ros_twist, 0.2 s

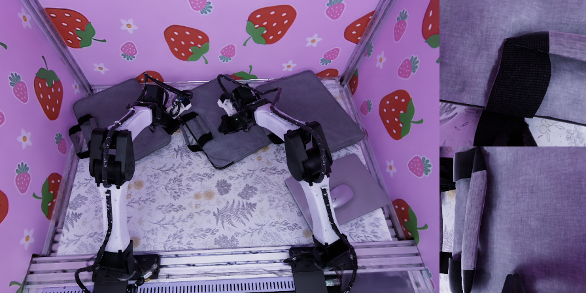R 478 -12 45, 19 60 -78, 43 -77 -48, 0. L 526 157 21, 33 -41 -85, -79 -61 -1, 11. Camera -89 5 910, 49 -1 -87, -4 -100 -2

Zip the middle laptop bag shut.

right_twist: {linear: {x: 0.005, y: -0.001, z: -0.001}, angular: {x: -0.01, y: 0.00, z: -0.01}}
right_gripper: {position: 0.000}
left_twist: {linear: {x: -0.056, y: -0.037, z: 0.001}, angular: {x: 0.01, y: 0.00, z: -0.05}}
left_gripper: {position: 0.007}
